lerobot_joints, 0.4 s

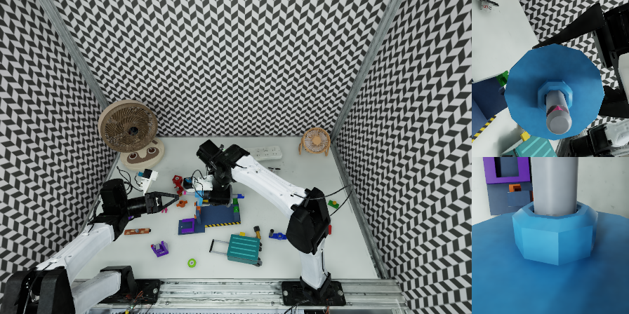R joints 47 110 107 -71 -7 -46, 276 25 190, 9 28 -96, 99 7 12, 72. L joints 2 62 24 11 71 -34, 248 156 210, 32 -94 -14, -43 -27 86, 43. Camera -114 -60 871, 64 1 -77, 1 -100 -1
{"right_j1.pos": 47.1, "right_j2.pos": 109.9, "right_j3.pos": 107.5, "right_j4.pos": -70.7, "right_j5.pos": -6.5, "right_j6.pos": -46.4, "right_grip.pos": 77, "left_j1.pos": 2.2, "left_j2.pos": 62.3, "left_j3.pos": 24.3, "left_j4.pos": 11.0, "left_j5.pos": 71.4, "left_j6.pos": -33.8, "left_grip.pos": 47}

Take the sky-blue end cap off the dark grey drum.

{"right_j1.pos": 47.1, "right_j2.pos": 110.1, "right_j3.pos": 107.3, "right_j4.pos": -70.7, "right_j5.pos": -6.3, "right_j6.pos": -46.2, "right_grip.pos": 62, "left_j1.pos": -8.9, "left_j2.pos": 67.9, "left_j3.pos": 24.7, "left_j4.pos": 24.1, "left_j5.pos": 60.6, "left_j6.pos": -41.6, "left_grip.pos": 46}
